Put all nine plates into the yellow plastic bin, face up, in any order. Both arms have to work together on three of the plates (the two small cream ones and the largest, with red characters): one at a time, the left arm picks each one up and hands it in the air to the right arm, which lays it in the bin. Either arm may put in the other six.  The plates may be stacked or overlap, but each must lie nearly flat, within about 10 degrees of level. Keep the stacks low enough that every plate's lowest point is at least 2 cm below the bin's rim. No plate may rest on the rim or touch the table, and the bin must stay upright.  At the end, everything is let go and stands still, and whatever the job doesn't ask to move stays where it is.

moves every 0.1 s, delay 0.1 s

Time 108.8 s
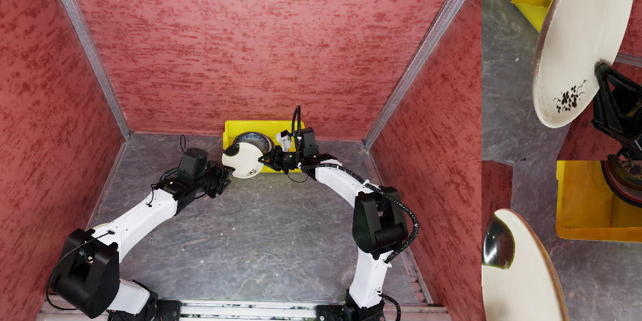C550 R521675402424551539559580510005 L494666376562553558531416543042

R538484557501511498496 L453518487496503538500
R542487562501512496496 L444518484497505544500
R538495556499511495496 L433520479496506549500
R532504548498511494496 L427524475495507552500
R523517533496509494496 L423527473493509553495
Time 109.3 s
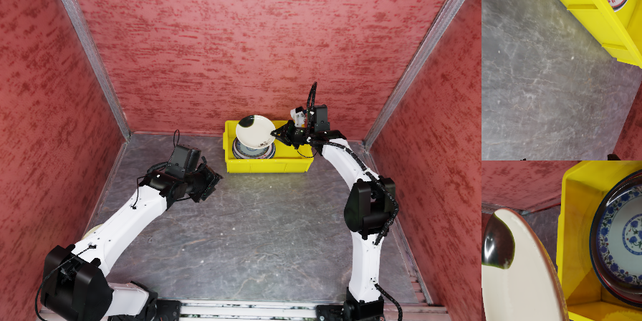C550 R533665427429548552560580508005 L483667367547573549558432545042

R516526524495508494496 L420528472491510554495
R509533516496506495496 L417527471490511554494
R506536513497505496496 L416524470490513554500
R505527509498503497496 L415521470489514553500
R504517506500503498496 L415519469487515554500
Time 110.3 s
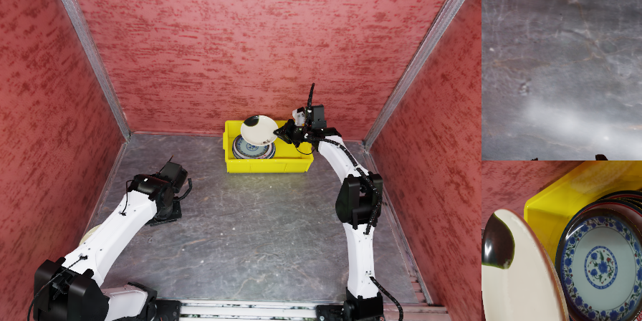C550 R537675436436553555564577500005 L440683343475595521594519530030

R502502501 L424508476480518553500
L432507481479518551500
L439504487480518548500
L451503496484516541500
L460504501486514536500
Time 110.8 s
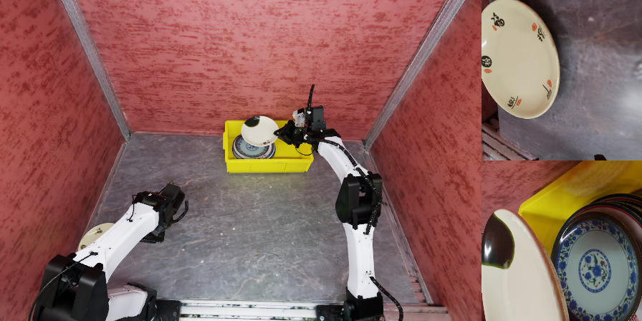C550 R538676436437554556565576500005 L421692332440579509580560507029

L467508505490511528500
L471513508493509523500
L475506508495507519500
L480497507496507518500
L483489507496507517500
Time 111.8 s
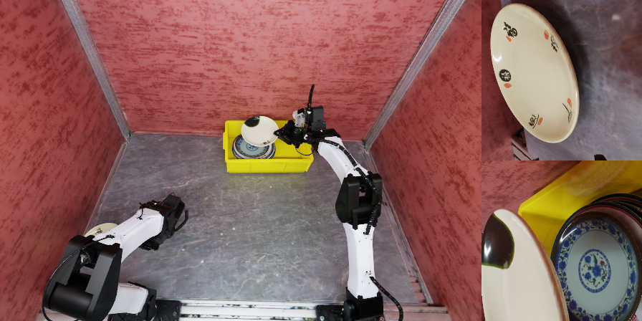C550 R538676436437554556565576500005 L414701333428569509569573496029

L489488502499502511500
L491490502500501509500
L494492501500501507500
L496494500500500504500
L498496500
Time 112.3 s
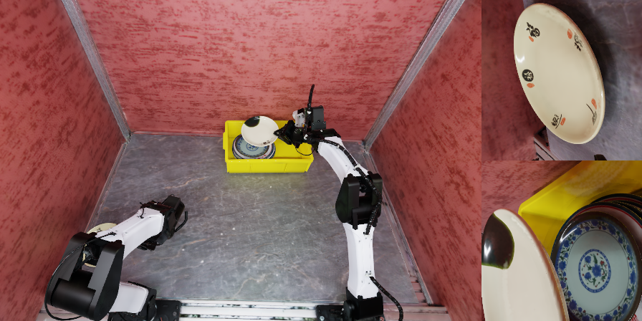C550 R538676436437554556565576500005 L411698333422562509561579492029

hold
hold
hold
hold
L501500502
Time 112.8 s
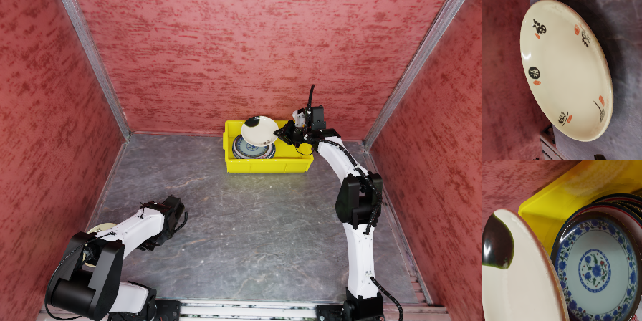C550 R538676436437554556565576500005 L411698332421560508560580491029

hold
hold
hold
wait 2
R497509504500498499496 L499512501
R494517508501496499496 L498523501
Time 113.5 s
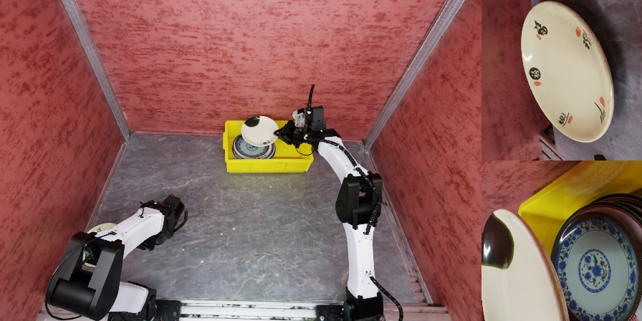C550 R538676436437554556565576500005 L411698333421560508560580492029

R490529514502494498496 L496536501
R487543519502492498496 L495544500
R486556520501492497496 L495540502
R486561519501491497496 L496533505503502499500
R488551515502492498496 L495525507504503499500
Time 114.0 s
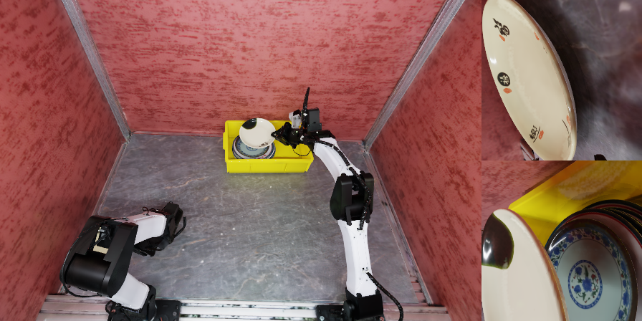C550 R536685441435554554566575504005 L409710332421560505560580491029

R489539512503492499496 L494521507504503499500
R490527507503493499496 L491516505502503500500
R491520507504493500496 L489512505
R491514503503495498514 L489513503
R491512501502496497513 L489513501499502497500
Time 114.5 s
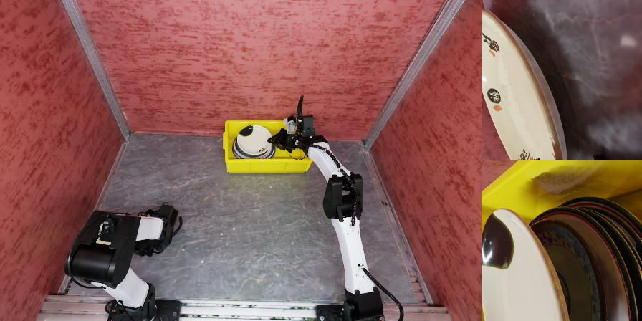C550 R534695445433554551566574509005 L404715334419558508558581494028

R492512498502499490518 L489514500498503496500
R493513497502500484508 L489513499498503495500
R496514495502502479508 L490513499498504494500
R500509495504503476500 L492513500498504493500
R506507495504503478500 L498513500498504493492
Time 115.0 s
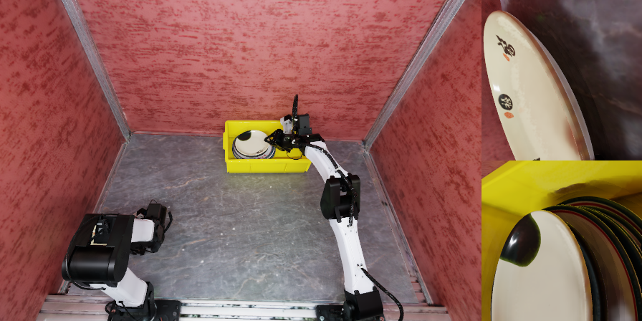C550 R532696444439559552574566512026 L397715334417555507555583496028

R510500495504503481500 L503513500498505493492
R513491497503502487500 L506512499498505493476
R513487499502502491500 L506510499498504494480
R514484499500501494500 L505507499499503496494
R514481499500501495500 L505505499500503497500
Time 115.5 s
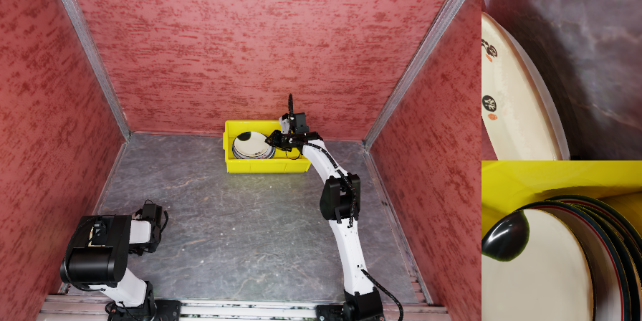C550 R534695443449566555584553513027 L396716335419559508559581494006

R511469489498496501506 L504495499500502497500
R511466478494493506506 L504485499499502497500
R509455458490489511509 L504467499498502498496
R505440445490486515507 L501451500
R499434433489484517507 L504450503499505500496
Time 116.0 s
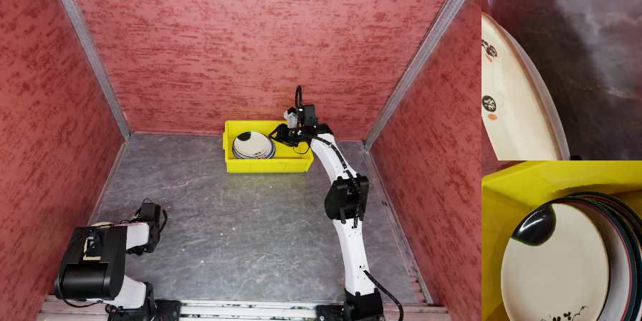C550 R537681437442565549579559515037 L398712334422562509562578494006

R494437429489483519500 L508458501497509499496
R491458434487484518500 L521469503494518496496
R491478441485486517500 L532473509493525495496
R490499458485488514500 L546473521495533494496
R489511470486490511500 L554473527496536494496
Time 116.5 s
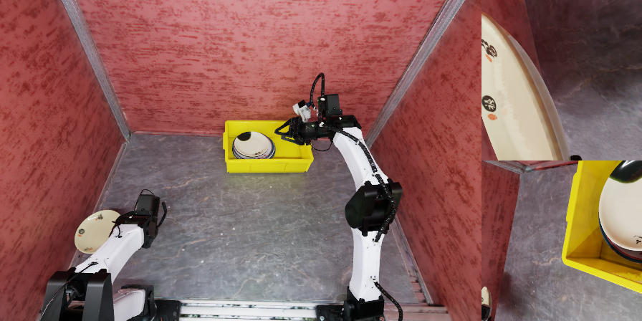C550 R536656413422553533561576521041 L405698337429567523565574482006

R486520481490494507500 L560476530496538495496
R483526485493496504500 L563477532497539496496
R486519490496498502500 L565477533499539498496
R489505497 L566476534501539498496
R492497500502499502500 L569475536504539499496
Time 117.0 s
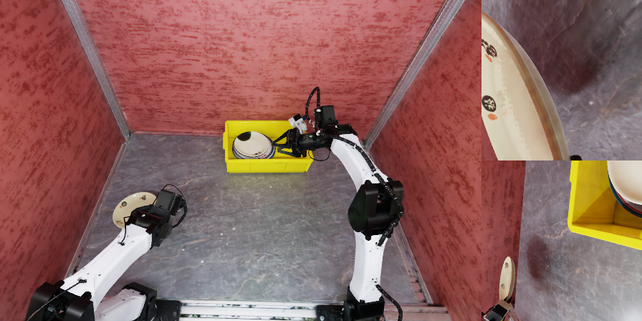C550 R533664407417551522555582514041 L429692348454574549551567447006

R496496500 L571474540506539499496
R497498499 L574472542509540499496
R497501498 L576470544512540498496
R497503498 L578467546515541498496
R497503498 L581466547517541497496
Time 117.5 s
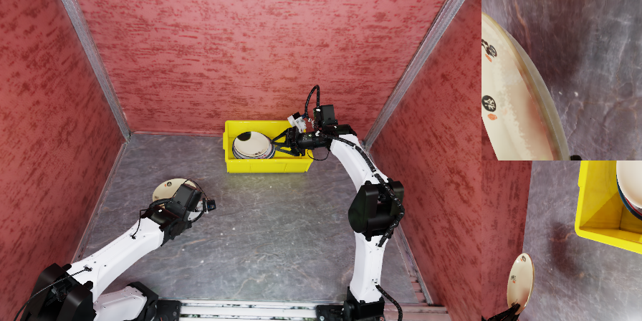C550 R532662407416549524554583516041 L454689359483575564519566428006

R498502498 L584464549518542497496
R498501499 L587463551519542496496
L586463551519542494496
L585464551519541493496
L573466543518534493496
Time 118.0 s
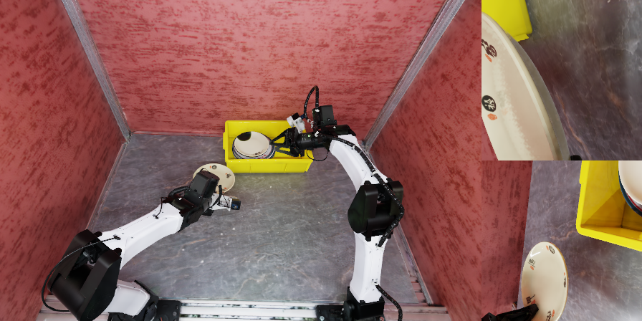C550 R531663407416549523553583516041 L480687374517570569484571432006

L562466535517529493496
L542467523515519493496
L529469516513512493496
L519471512511507493496
L516473511510505494496
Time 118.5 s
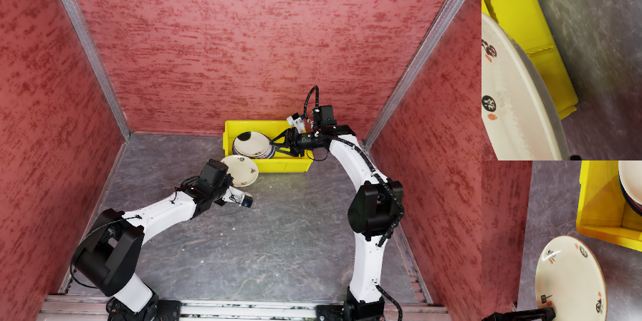C550 R531663407416549523553583516041 L495685381537565567469576444006

L514475511509503494496
L513475511509502494496
L512477510508502494496
L509483508506501496496
L505490505503501497496
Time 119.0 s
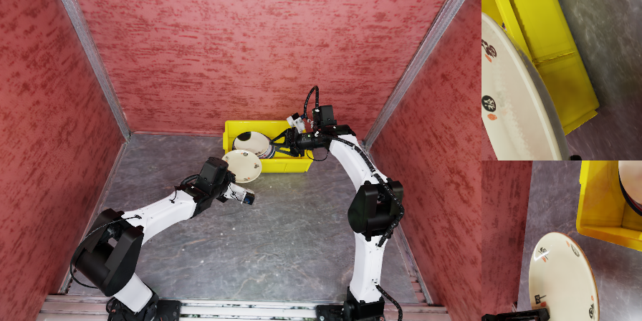C550 R531663407416549523553583516041 L497680384541559570470581449006

L502497502
hold
L500503499
L499502499
L499502499
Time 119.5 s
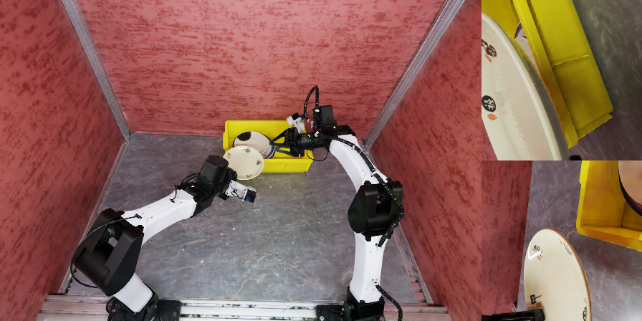C550 R531663407416549523553583516041 L499678385543556571471583451006

hold
L499502499
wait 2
L499502499
hold
R497510499501500499500
R494520498503500498500 L500501499
R489527496503500498500 L500501499
R487524498505500498500
R486511501508501499500
R487503503509502500500
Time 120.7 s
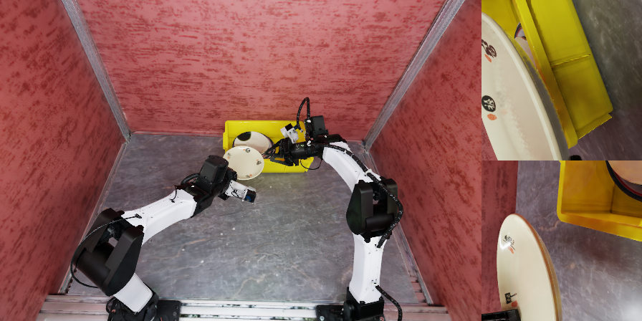C550 R527674403416552519554583514041 L499678384543557571471582451006

R487499503509502500500
R486499503508502500500
R487501502507502500500
R488503502505502500500
R493500503505503500480
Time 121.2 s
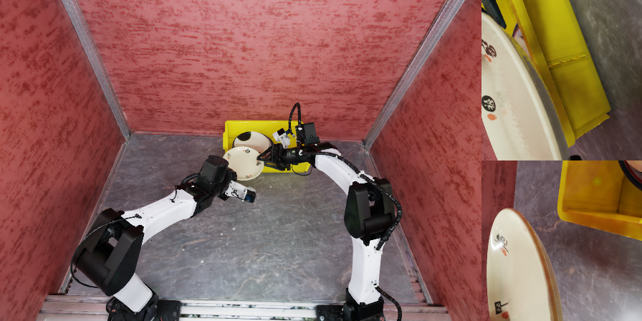C550 R521678401416551520554582517041 L498679384542557570471582451006

R498496505505503500480
R502494506505503499467
R503492506505502499477
R505494507505503499492 L500498501
R504493506506501499493 L500497501
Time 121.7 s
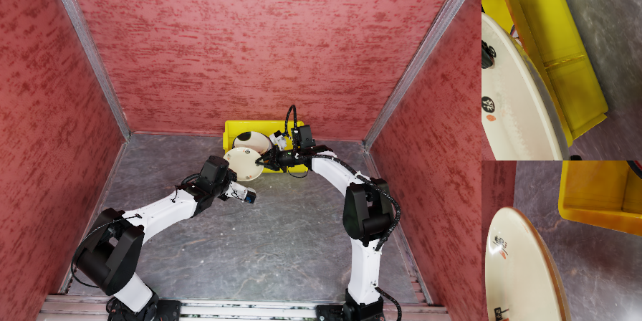C550 R518679401416551520554583516007 L498679384542558570470581450006

R504493505506501499493 L500497501
R503493505506501499493 L500497501
R503494505506501499493 L500497501
R502495505505500500493
R501497505504500500493
R501498504504500500494
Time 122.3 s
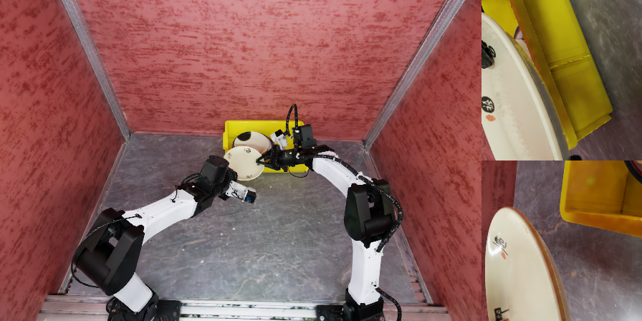C550 R519678401417551522555582516007 L499679384543557570470582452006

R501498504504500500494
R501498504504499500494
R500498504503499500494
R500498503503499500494
R500498503503499500494
R500498503503499500494
R501498503
R501498503
R500498503
R501499503
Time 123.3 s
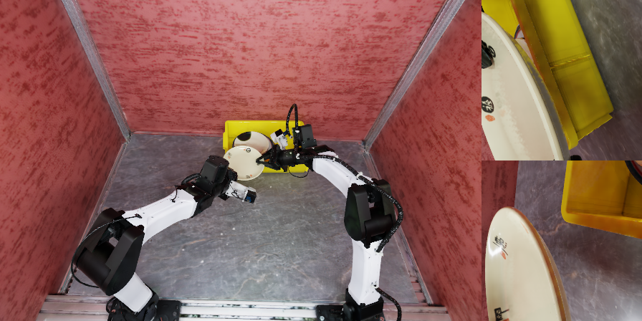C550 R519678401417550522554582517007 L499678384543557571470582452006

R501499503
R501499502 L499501499
R501500502 L499501498
R501500502 L499502498
R501501502 L499502498
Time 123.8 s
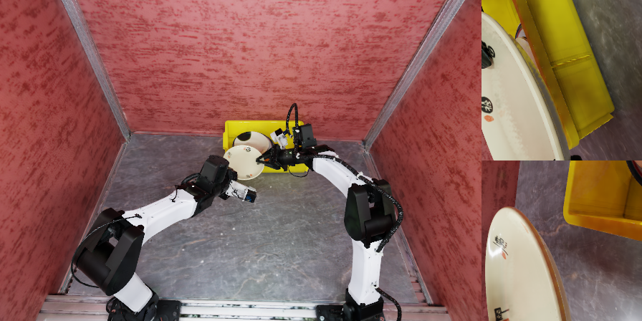C550 R519678401416550523554582519007 L499678385542556571471583452006

R501501502 L499502498
R501502501 L499502498
R501502501 L499502498
R501502501 L499503498
R501502501 L499503498499500501538
R501502501 L499503498499500501538
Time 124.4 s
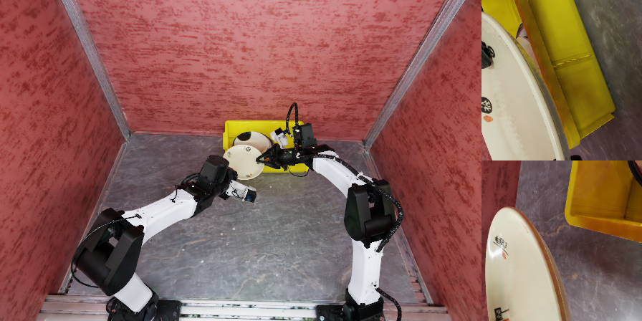C550 R519677402416550524554581522007 L499678385543557571472582451012

R500505497494502500494 L499499497502502503525
R495510488486502502494 L500499496504504505500
R491512484484501502494 L496493489504504506500
R494511485484502502494 L492489483504504506500
R498507493486503502494 L487485476503503507500
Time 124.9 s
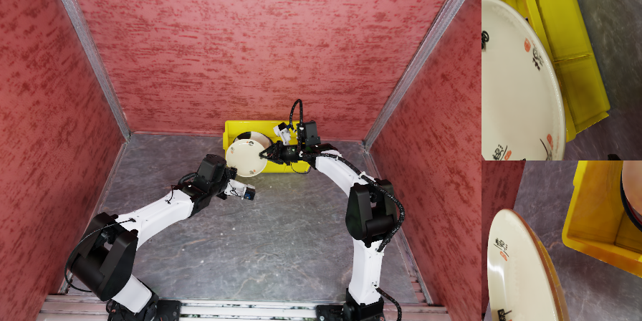C550 R521675406418548529556577530007 L497675383543556571478583448042

R503501502489505502494 L484484473502503507500
R515491523493509501494 L477491477501498508513
R525481540497513500494 L471499483500493509513
R536475556499519498494 L454505492499487510534
R546477563499523497494 L438506499498482511528
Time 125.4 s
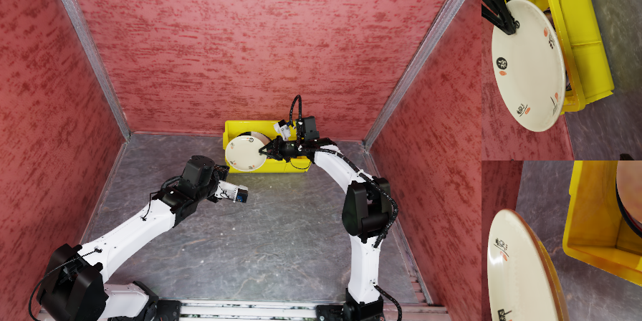C550 R522672412419549531557579522007 L490663374542553573482584449061

R543487557497524497494 L428504503499479510524
R536498548495522497494 L428502504500480510511
R525512534493519497494 L442506503499485510506
R517519527494517497494 L455509504499489510500
R511526519494513498494 L476512503498495510500
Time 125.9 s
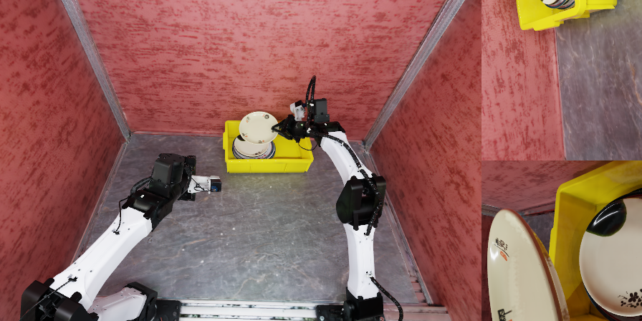C550 R534666432430551550563577511007 L464659374519554582497584445091

R507528516496509499494 L489512502499499510500
R504518513498506501494 L496511502499502509500
R503508510500505501494 L497510502500502509500
R503501507501504501494 L497509503500502509500
R503498506502504501494 L498509503500502509500
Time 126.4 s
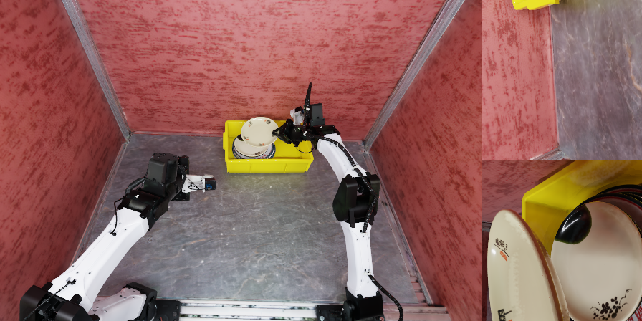C550 R536675436435555552566575502007 L460660374515556581499583444091

R503498506501503501494 L499508503501503509500
R503499505501503501494 L500507503500503507500
R502497504 L501504503501502505500
R501498503 L501500503501502503500
L502497502
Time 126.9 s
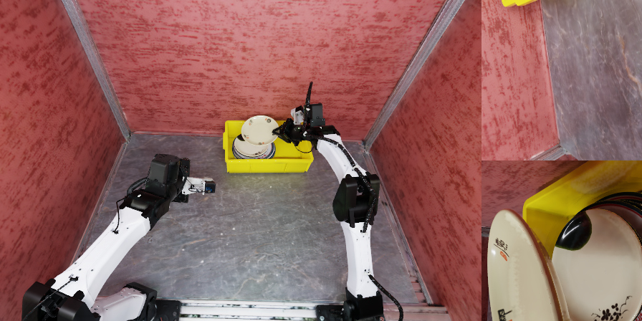C550 R536675437436554554565576502007 L459663375513558581492582443091

L501497502
L501498501
L501498501
L501498500
hold
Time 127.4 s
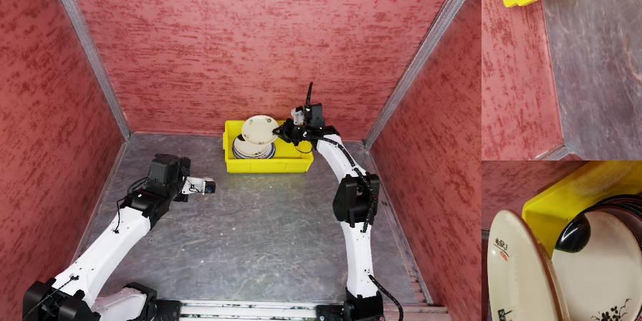C550 R536675437436554555565576501007 L459662375513557581491582444091

R500498499
R500498499
R500498499
R500497500
R500497500
R500496500
R500496500
R497505503
R494514507501498500494
R491526512501496501494
R489539516501495501494
R487549517501493501494
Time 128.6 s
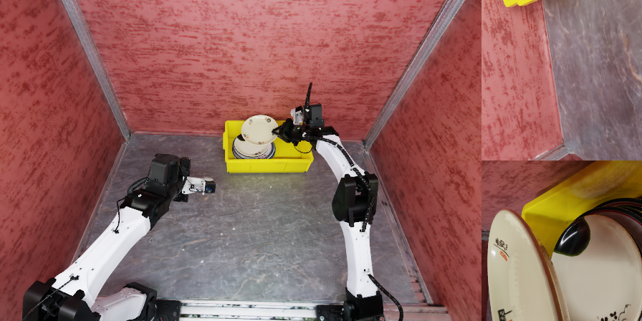C550 R536677439436553555565576503007 L459662375513557581491582444091

R486551515500492501494
R486541511501492501494
R487530508503493501494
R489519504503493501494
R489513504503494502494
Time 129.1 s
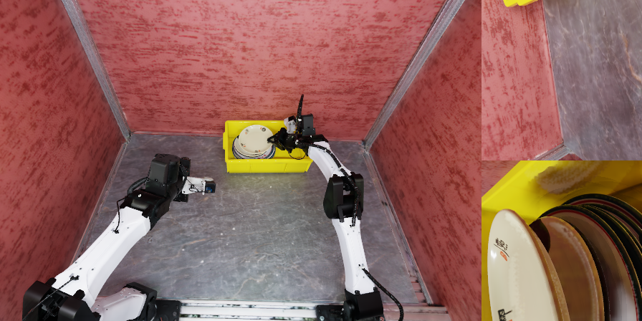C550 R534694444433554551565576504007 L459662375513557581491582443091

R489507502503495500514
R490506499502497498511
R492504497504500491517
R494504496506503484507
R499503494508505478508
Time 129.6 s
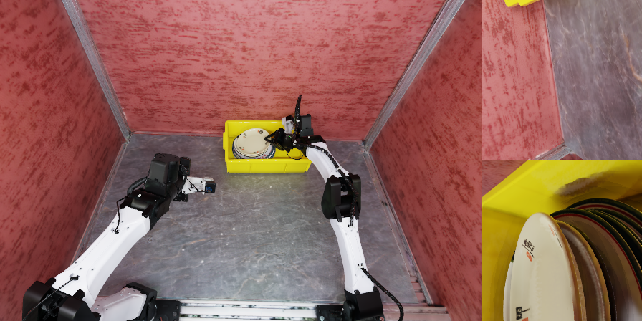C550 R532696445434554552567574509022 L459662375513557581491582444091

R504495494510507475500
R510495494508507478500
R514494497507506481500
R516488500505504488500
R516483501504503492500
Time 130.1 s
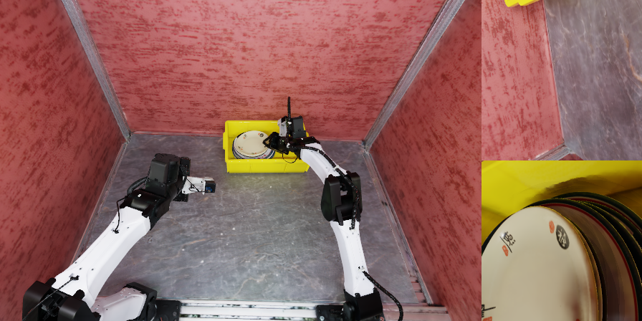C550 R532696442450563559583555510027 L459662375513557581491582444091

R515476500502502495500
R514471498501501497500
R517464494500503503500
R519458490499505508500
R525453480496507515514
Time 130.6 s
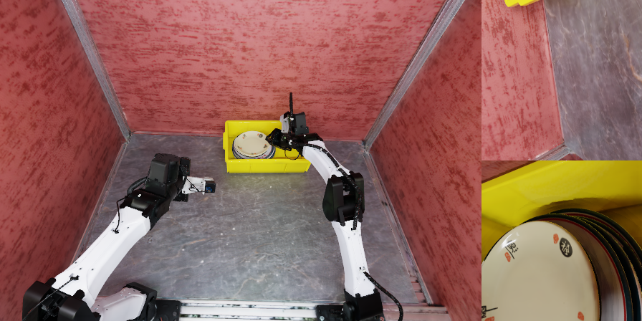C550 R535690442453563562584553511027 L459662375513557581491582444091

R528452474494508520514
R528456471494508521540
R527459473494507521539
R520467478495506518534
R514475482496504515515
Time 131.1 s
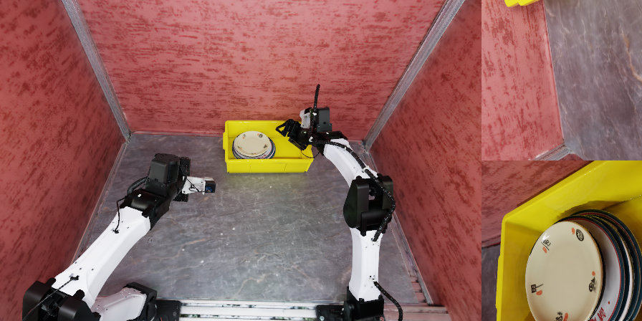C550 R546672433447555564572569499080 L459662375513557581491582444091

R508488488496502510507
R503496493497501506500
R502501496497501504500
R503502497497501502500
R503502497
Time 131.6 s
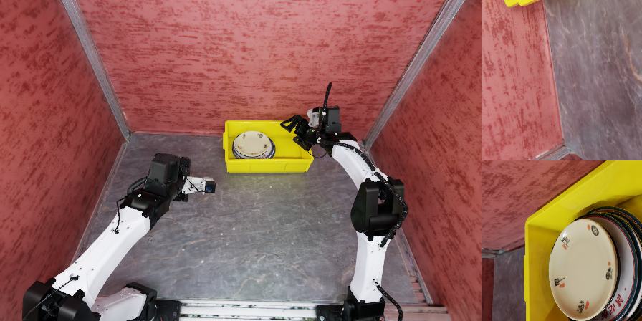C550 R548667430443551565565576496090 L459662375513557581491582444091

R503501497
R503501497
R503501497
R503501497
R502501498
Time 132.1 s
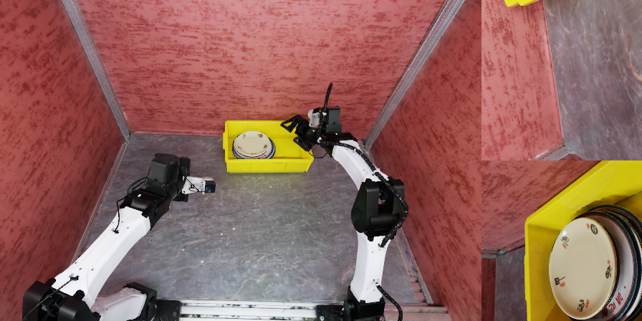C550 R548667430443551565564577495090 L459662375513557581491582444091

R500501498
R500502499
hold
hold
hold
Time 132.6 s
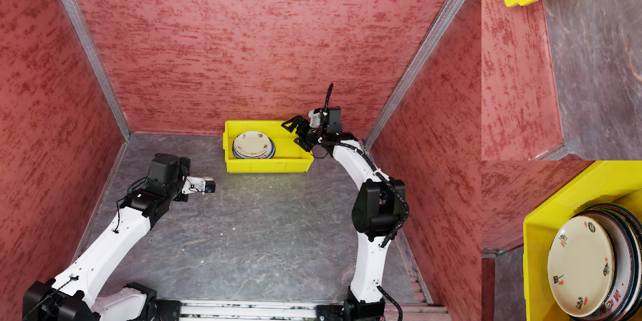C550 R549667429443552564564577494090 L459662375513557581491582444091

hold
hold
hold
hold
hold
